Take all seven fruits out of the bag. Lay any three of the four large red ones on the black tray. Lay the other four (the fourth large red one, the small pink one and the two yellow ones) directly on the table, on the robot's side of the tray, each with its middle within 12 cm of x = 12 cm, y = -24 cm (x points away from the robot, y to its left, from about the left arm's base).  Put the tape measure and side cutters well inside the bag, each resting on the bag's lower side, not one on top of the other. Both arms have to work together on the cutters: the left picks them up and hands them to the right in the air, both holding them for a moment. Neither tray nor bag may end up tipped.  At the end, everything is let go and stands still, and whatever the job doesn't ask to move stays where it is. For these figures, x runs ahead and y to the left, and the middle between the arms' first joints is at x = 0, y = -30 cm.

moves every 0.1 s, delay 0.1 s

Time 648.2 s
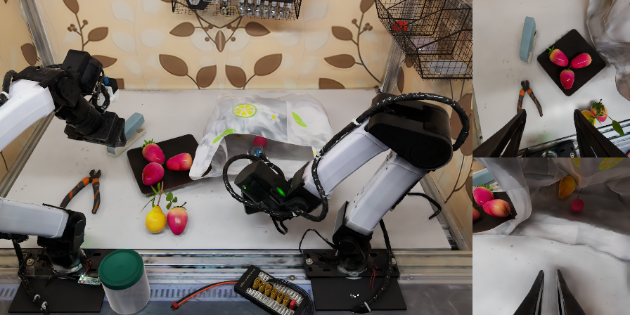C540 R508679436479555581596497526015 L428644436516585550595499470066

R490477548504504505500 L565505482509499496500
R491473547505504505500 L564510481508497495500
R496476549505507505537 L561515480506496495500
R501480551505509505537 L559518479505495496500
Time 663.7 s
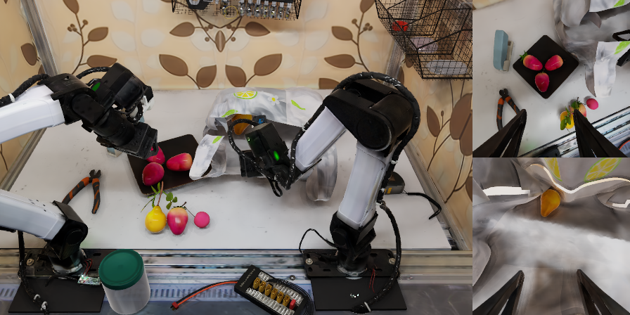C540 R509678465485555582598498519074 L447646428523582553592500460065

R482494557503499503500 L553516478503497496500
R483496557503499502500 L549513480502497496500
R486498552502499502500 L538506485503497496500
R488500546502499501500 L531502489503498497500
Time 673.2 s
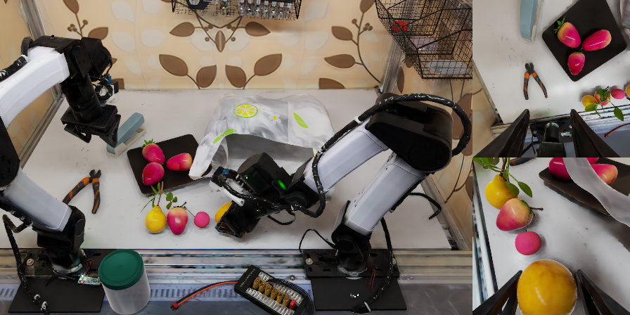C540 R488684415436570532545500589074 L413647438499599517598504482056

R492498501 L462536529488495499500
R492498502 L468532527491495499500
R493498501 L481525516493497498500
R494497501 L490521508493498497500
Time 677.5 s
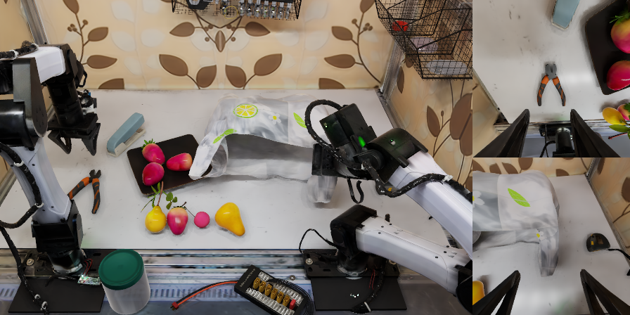C540 R557650425506567574599502489085 L399661446499600500600501491056

R547514526507494494500
R558526524505499496500
R554533524503497497500
R538532523502493498500
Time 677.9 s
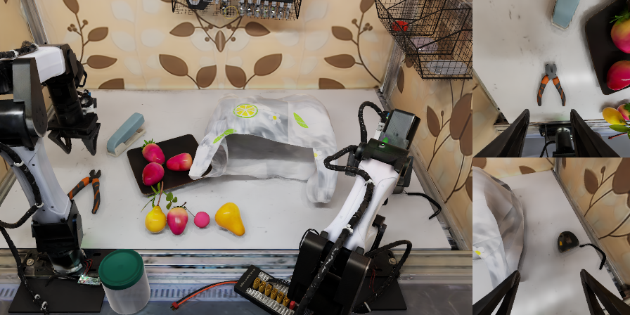C540 R580660428521569569596501470085 L399661446499600500600501491056

R533526520503495497500
R523513516504497497500
R517506511504498498500
R508501507504498498500
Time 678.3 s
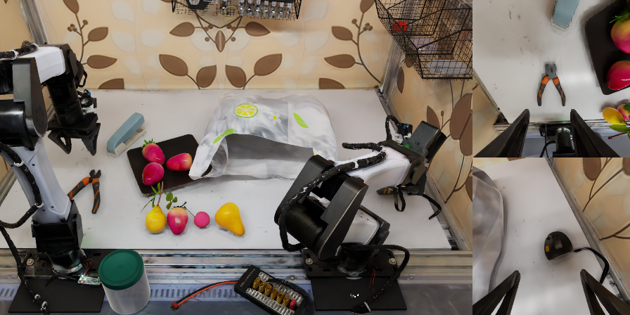C540 R589667432520570568596502471085 L399661446499600500600501491056

R501501504503498499500
R497501503502497499500
R495503502501497500500
R494504502501497501500
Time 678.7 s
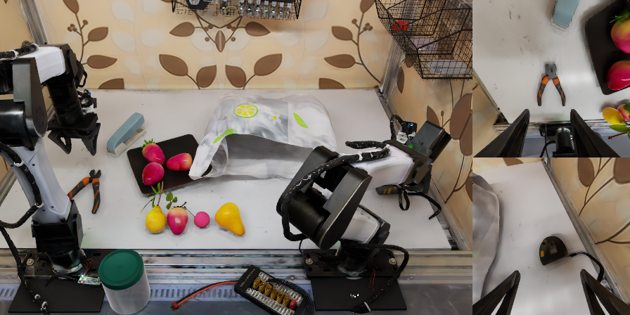C540 R591667433521569570596500471085 L399661446499600500600501491056

R494504501
R495505500
R496504500
R497502500
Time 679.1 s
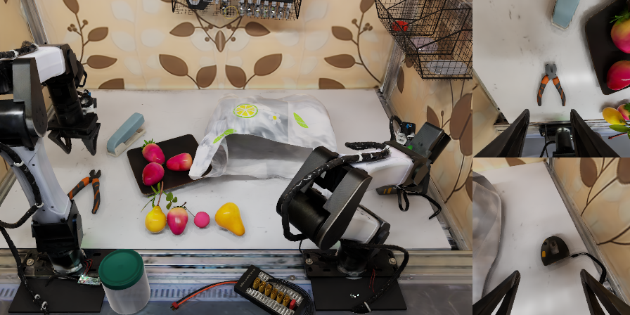C540 R590667433519568570596501472085 L399661446499600500600501491056

hold
hold
hold
hold
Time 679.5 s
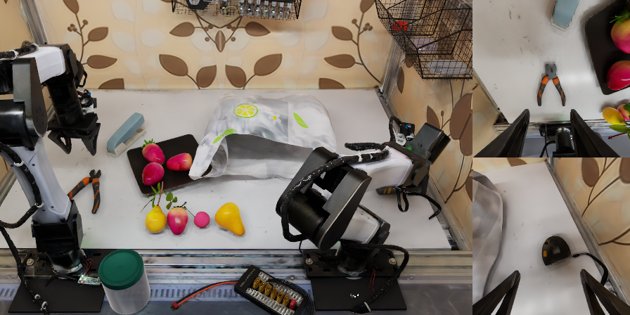C540 R590667433519568571596501473085 L399661446499600500600501491056

L501513508503498500500
L502527515506495499500
R510504511505499496500 L503540522509493499500
R520507522510497492500 L504546529511493499500
R524517528511497492500 L503544529510494499500
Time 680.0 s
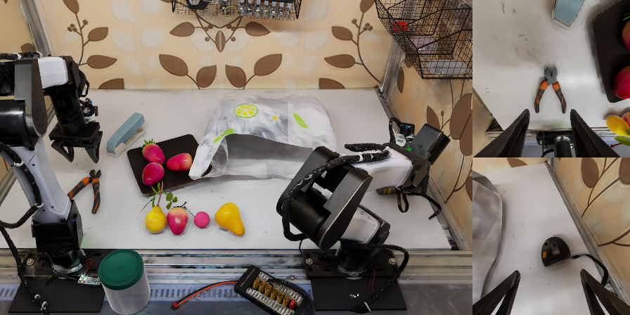C540 R591672436518566572597502474085 L400673447500600503600500496056

R526519530511497492500 L503541526508495499500
R524515529509500493500 L502536520506497499500
R522512529508502493500 L502534515505498500500
R515509524506501495500 L501527513503500500500
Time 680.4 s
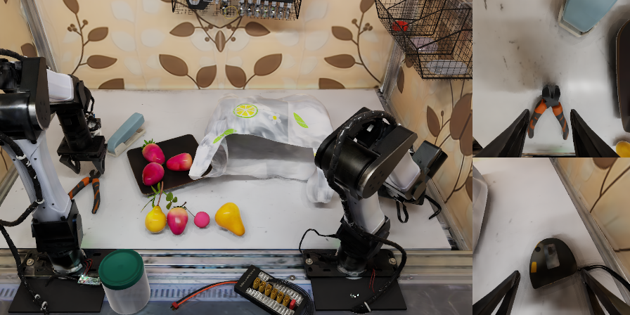C540 R595684441515566574597504477085 L400684450500600506600500499056

R508510519503500497500 L499521512503501501500
R507504512502501497500 L499512512503501501500
R506499508502502497500 L500508509
R506498504501503498460 L501506506501501500460
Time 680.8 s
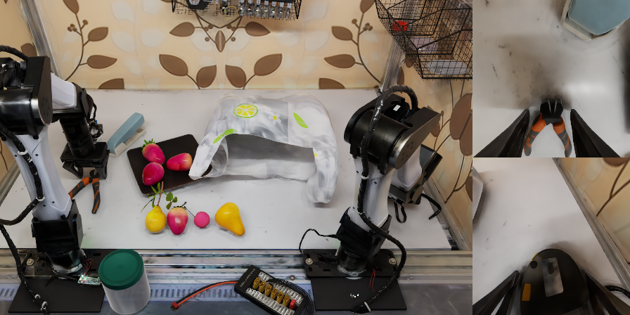C540 R595686445515564575598503479085 L400686451500600508600500499056

R505499502500503499460 L501506504500501500460
R503501501500502500460 L501506503500501500463
R503501501500502500460 L502506503499500500472
R503501501499502500460 L501506503499500500472
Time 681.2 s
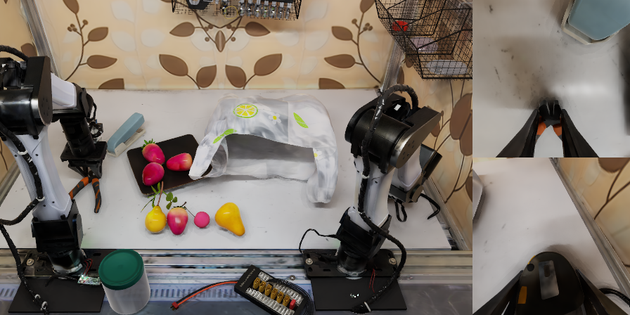C540 R596686445516563576597502478069 L399686452500600509600501499029

L501506502499500500472
R501494498497502502490 L503497498498499499490
R500488496495503504490 L504488494496499499490
R500479497496503503490 L504480495496499499490
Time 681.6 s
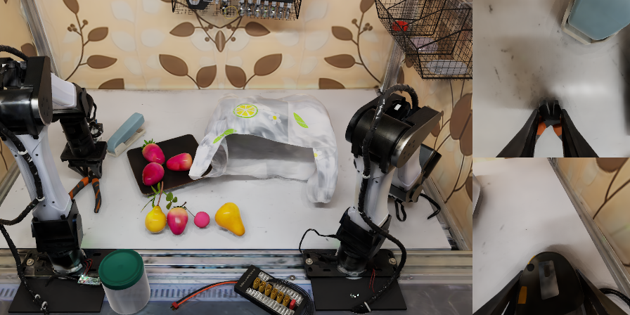C540 R596685444517565574597503475069 L399686452500600508600500499029

R502470501499501501490 L504472497
R502471504502499499490 L501471505501500500490
R502476505503497498490 L499474510505500501490
R501484504503497499490 L499479509505500501490
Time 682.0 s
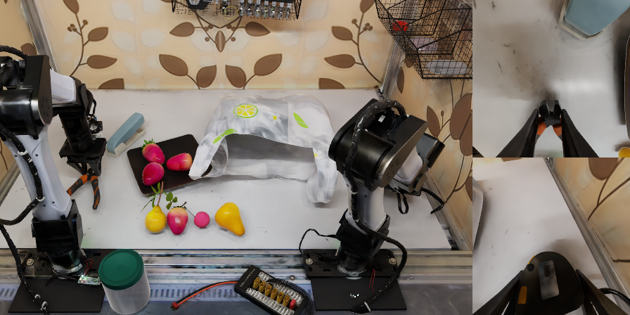C540 R596679444518567573597503474069 L400682451500600506600500499029

R501487504503498499490 L500484506503500501490
R503485506504498498490 L500485505
R504484507505498497490 L500486506503500500490
R504483507505498497490 L500486506503500500490
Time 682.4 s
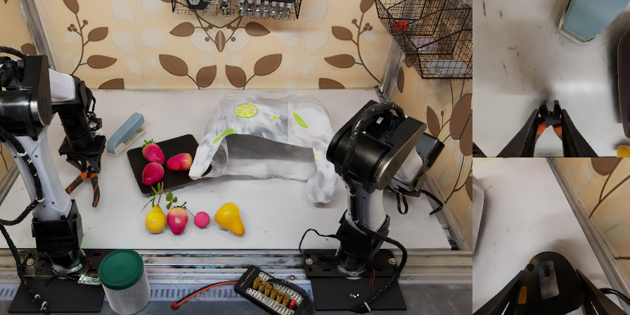C540 R596680443517568572596504474069 L400681451500600505600500499029

R504483507505498497490 L500486506504500500490
R504485507505498497490 L500488506503500500490
R502489506504498498490 L500492503
R500495503 L500497502
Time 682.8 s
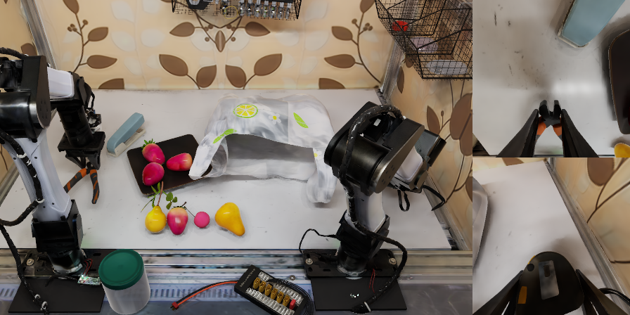C540 R596677445517565574597503475069 L400678453500600508600500499029

R500497502 L501500500
R501497502
R502498501
R502498501
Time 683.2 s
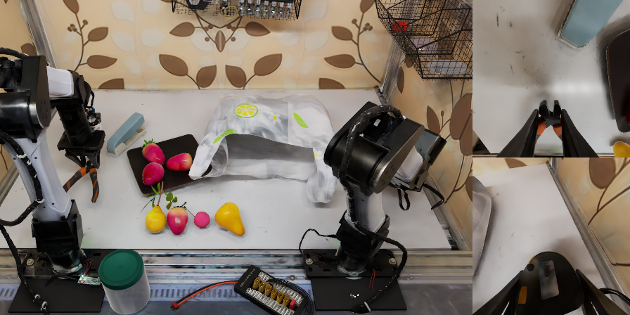C540 R596677445516564575597503476069 L400678452500600507600500499029

R502498501
R502499501
R502499500
hold
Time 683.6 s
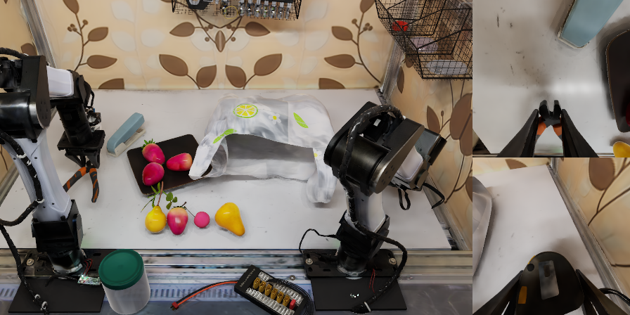C540 R596676446517564575597502477069 L400678452500600508600500499029

hold
hold
hold
R486501489495500504490
R472501479491499508490
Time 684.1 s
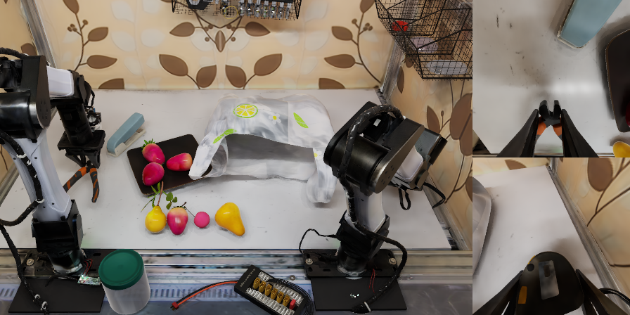C540 R596676445517564575597502476069 L400678452500600508600500499029

R457490468490499508490
R446484460488500509490
R443479455487502508490
R446478451486506508490
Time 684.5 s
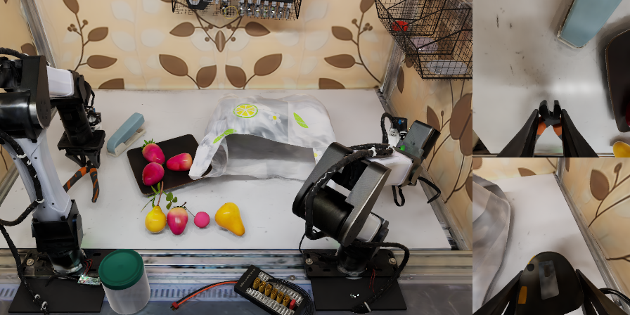C540 R582660438516561578598499481069 L400678452500600508600500498029

R453481449487513508490
R460486448487518508490
R458492458492514507490
R479501469493515505490
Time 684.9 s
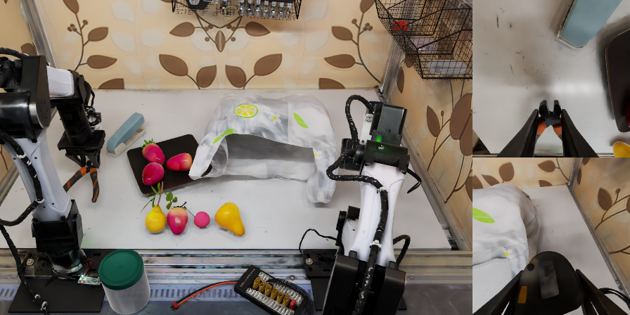C540 R561649429506562578599504489069 L400678452500600508600500498029

R486498479500516501490
R510496489503524498490
R476495491505507497490 L506491492498493501490
R453497492505499499490 L513482485496486502490
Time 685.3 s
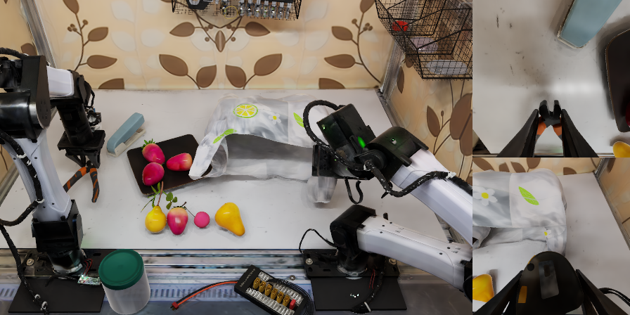C540 R547649423497567574600508497069 L400678453500600508600500499029

R430506491507489499490 L524465477496479502490
R424513495510489501490 L530451472496473503490
R436524510516494504490 L535442468497469503490
R441536520519493504490 L538441466497465503490
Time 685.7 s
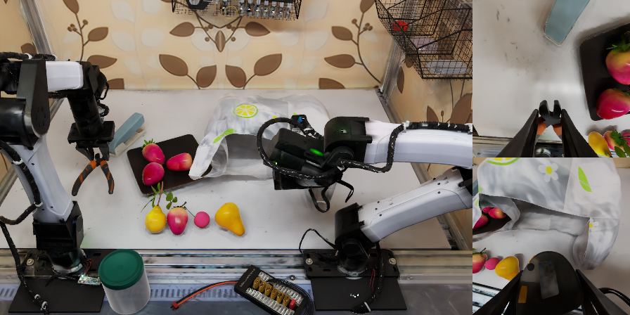C540 R519654418480568571598508520069 L412665450498600508599500516029

R458543528520495502490 L542449462496462503490
R466539532521496501490 L543455460495459502490
R475528537519498502490 L546465460495458502490
R481519539517498502490 L546471462495458503490
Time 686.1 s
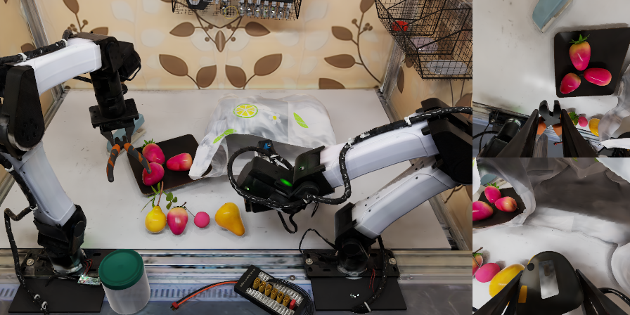C540 R508673424476562575596503529069 L431649442498600509590498543029

R489508543514499501490 L541481467495463503490
R495504544511499500490 L535490472495468504490
R501500546509504499490 L521496478495477503490
R506498547507508498490 L513497483496484503490
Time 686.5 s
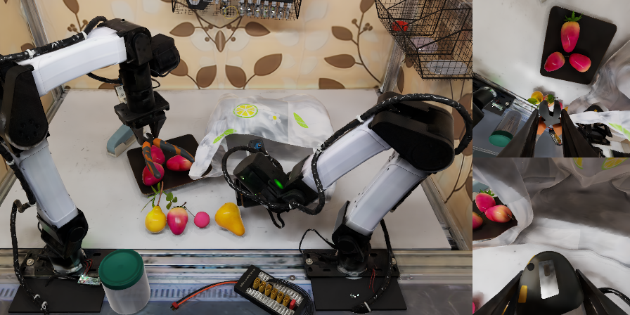C540 R505676438476555580596503527069 L447643434497600506577498564029

R511496547504512497490 L502498489497490502490
R512491549504514498490 L497500492497493503490
R516491548504514499490 L494502493497496503490
R523498545503513498490 L494502494497497503490
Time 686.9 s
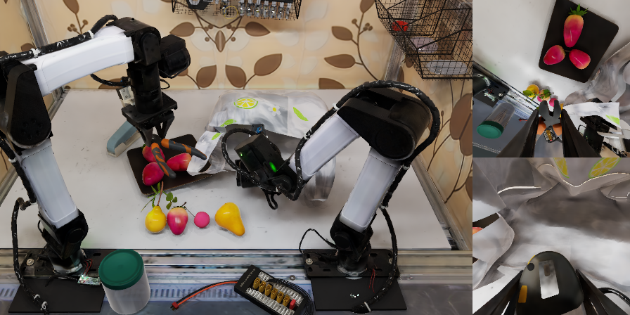C540 R507674454487553584599503514069 L449642433497600506571498570029

R529505541502512497490 L494502495497498503490
R532507540501511497490 L494502495497499503490
R531507539501510497490 L495502495497499503490
R530505540502509497490 L496502497
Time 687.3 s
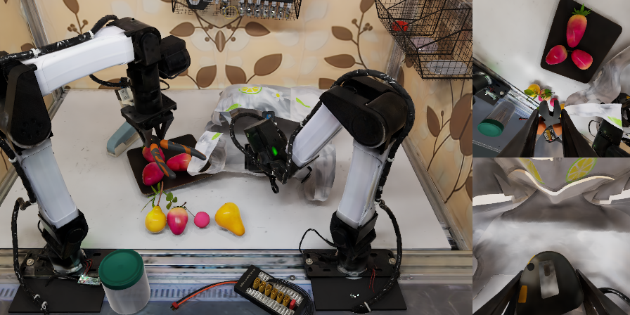C540 R518677470499553585600502500069 L448642432496600504570500571029

R528506540501509497490 L497502498
R527508540500508497490
R523511539498506497490
R520515538496505497490
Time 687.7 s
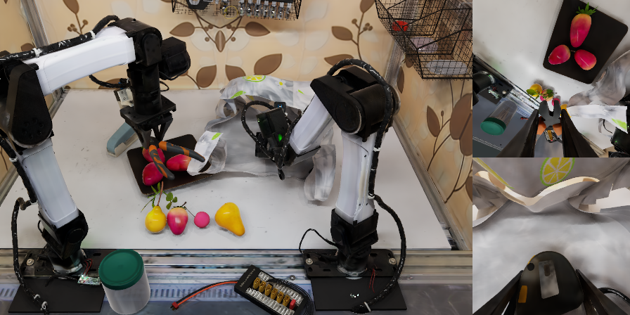C540 R526678482506554584600501492069 L448642432495600503570502571029

R515517535495503498490
R512519532494502498490
R511520521494503497490
R510521513495504497490
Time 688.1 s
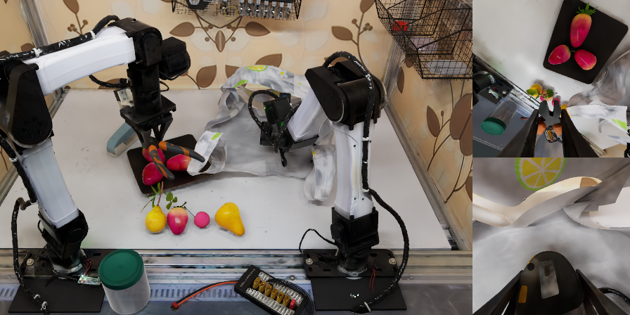C540 R529681495507556583599503490069 L448642432495600503570502571029

R508519502495504497523
R507515497496503497523
R508511496497503497521
R508512495496503497500
